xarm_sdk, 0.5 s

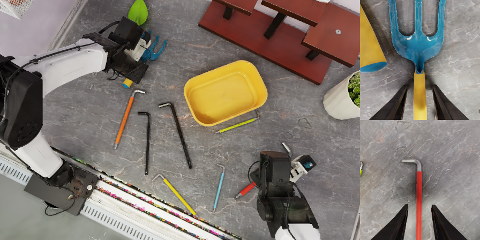R 256 -258 56, 39 -24 -89, -50 -87 1, 45. L 392 262 15, 24 -2 -97, -11 -99 0, 51. Camera 161 -3 752, 19 8 -98, 42 -91 1
right.set_servo_cartesian([255.7, -258.0, 56.0, 179.2, -27.3, -29.7])
right.set_gripper_position(417)
left.set_servo_cartesian([392.0, 262.4, 15.0, -179.7, -13.9, -6.2])
left.set_gripper_position(472)

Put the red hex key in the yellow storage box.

right.set_servo_cartesian([255.9, -258.2, 56.1, 179.2, -27.3, -29.8])
right.set_gripper_position(414)
left.set_servo_cartesian([391.9, 262.4, 14.6, -179.8, -13.8, -6.2])
left.set_gripper_position(0)
